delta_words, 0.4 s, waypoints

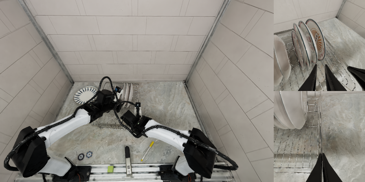R 11 691 346, 3 74 67, 100 -1 -4, 2. L -97 621 425, 51 59 63, 82 -12 -56, 19. Camera 806, 1 76 65, 100 -1 0

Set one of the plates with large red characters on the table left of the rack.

R right 0 close 2 L right 4 away 6 tipaway 1 ccw 2 tipright 2 close 1
